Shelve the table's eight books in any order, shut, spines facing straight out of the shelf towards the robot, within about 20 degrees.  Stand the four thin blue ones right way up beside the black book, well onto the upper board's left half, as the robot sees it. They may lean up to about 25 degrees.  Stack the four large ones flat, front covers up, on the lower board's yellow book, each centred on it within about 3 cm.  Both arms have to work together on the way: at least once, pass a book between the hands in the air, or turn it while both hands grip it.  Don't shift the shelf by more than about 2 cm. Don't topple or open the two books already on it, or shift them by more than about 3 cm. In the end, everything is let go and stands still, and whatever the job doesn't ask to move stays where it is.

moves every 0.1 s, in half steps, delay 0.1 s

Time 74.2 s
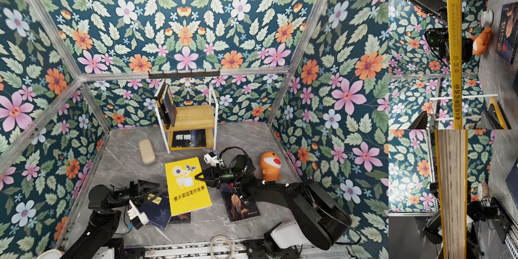C546 R496651328401499488498600501012 L464651317598499522500600505055

L509508513494496499500
L502512514490494499500
L501514512490494501500
L499510510492494499500
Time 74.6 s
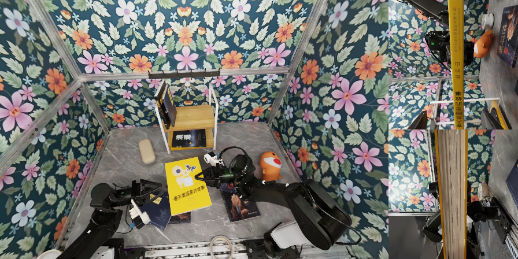C546 R496651328401499488498600501012 L465651317598499521500600505055

L499510510494494499500
L499512508492494499500
L499510506494494499500
L500510504494496499500
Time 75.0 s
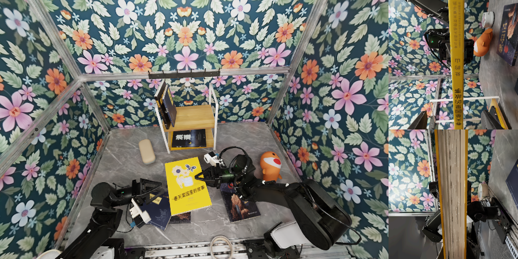C546 R496651328401499488498600501012 L465651318598499522500600504055

L500510502494498501500
L500510500
L500508498
L500506498
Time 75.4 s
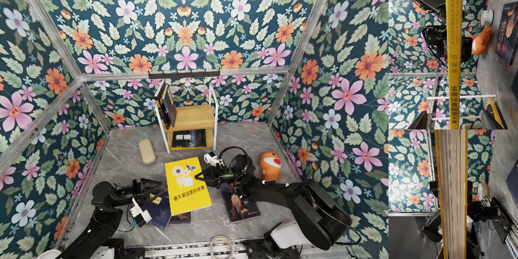C546 R496651328401499488498600501012 L465652319597500524500600501055

hold
hold
hold
hold
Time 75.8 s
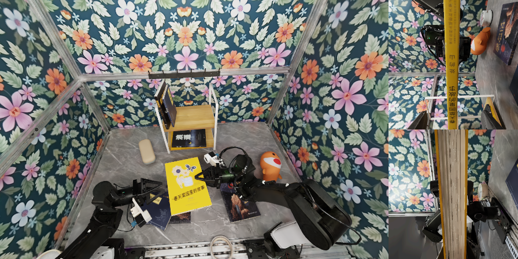C546 R496651328401499488498600501012 L465653319597501524499600500055

L514500504500498500500
L527498511500494500500
L537496514500494500500
L536490520502492500500
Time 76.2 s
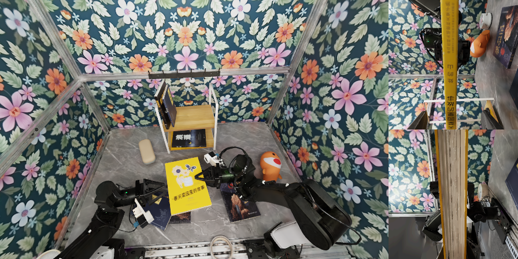C546 R496651328401499489499600501012 L468654318597501522499600499055

L535484526504490500500
L537478528508492499500
L537480528506492499500
L537480524506494497500
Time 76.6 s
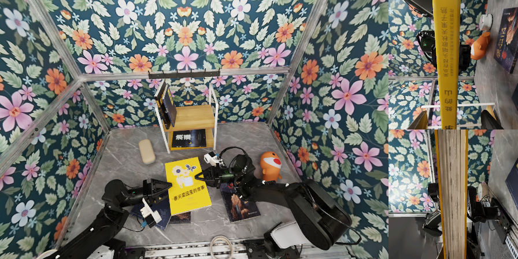C546 R496651328401499489499600501012 L475654319597502522498600498055

L526476519508496497481
L515468514513498495481
L505464513515496494471
L503472508511498495481
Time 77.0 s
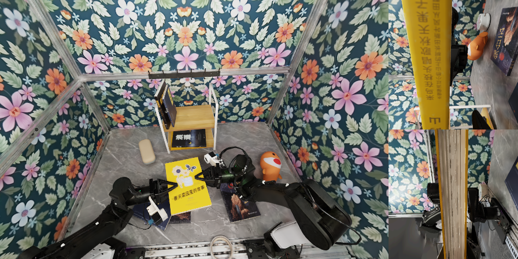C546 R496651328401499489499600500012 L479655320597504523497600496032

R500496498 L503474508510498497472
R500494498 L503478506506500497481
R500492498 L504482504504500498489
R500494500 L504484504504500498489
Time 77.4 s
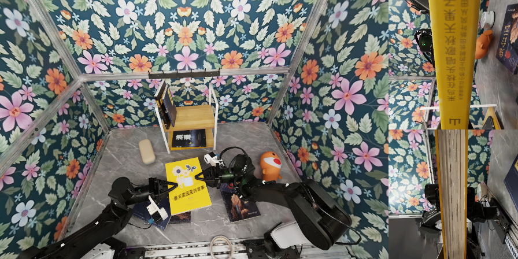C546 R496652328401499489499600500012 L479653321597502524498600499012

R502500498500498500514 L504486504504500498489
R502506496496498498511 L504486502
R505510491494494497526 L504488502
R508520483491492495517 L504482502506500497490
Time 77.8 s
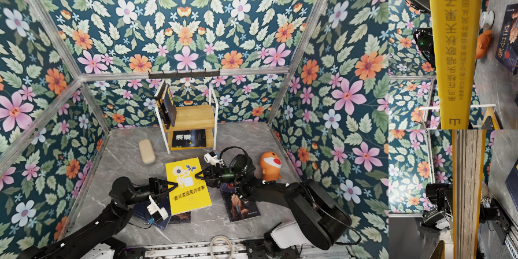C546 R496651329401499489498600502026 L479654321597503524498600498012

R529526475487488492520 L504484504506500497490
R550536469483486490511 L504482504508500497490
R571528480487488492506 L502480504508500497490
R578522489491490493500 L502478502508500497490
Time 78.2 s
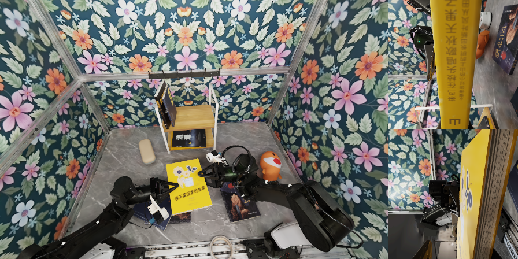C546 R500650328401498488498600504049 L480655321597504524497600496012

R569530496485496490500 L500478516511488495490
R555540496479502486500 L501480528513478493490
R545556497472506483500 L498480538515468492490
R542566501464510480500 L495480544517462492490
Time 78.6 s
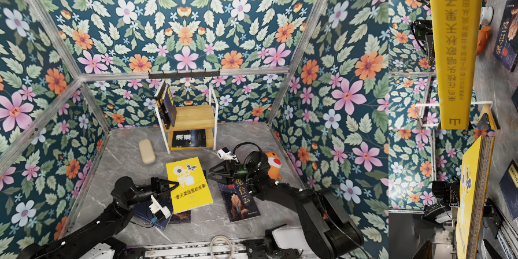C546 R511649331400500492499600507049 L480655323596504529497600496012

R548566518463518476500 L498474552517454488490
R553558530465526470500 L499470558518450486490
R556546541469532468500 L501476563514446485490
R556548543470538464500 L495476564512442485490
